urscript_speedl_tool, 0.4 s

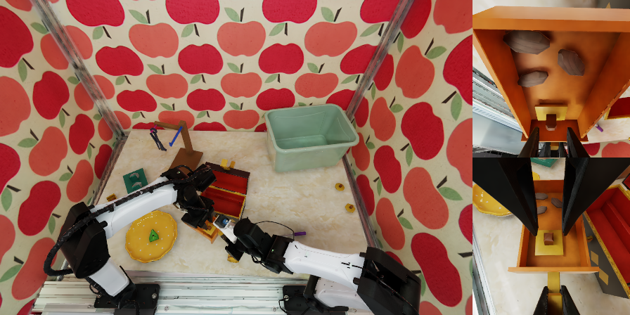R -49 782 259, -65 64 41, 54 1 84, 14. L -110 763 294, 27 95 -17, 51 1 86, 27. Camera 885, -1 79 61, 100 1 0

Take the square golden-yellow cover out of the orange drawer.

speedl(in_tool([0.000, 0.000, 0.000, 0.00, 0.00, 0.00]), a=5) # right
rq_move(255) # right
speedl(in_tool([0.002, -0.011, 0.016, 0.05, 0.02, -0.01]), a=5) # left
rq_move(177) # left
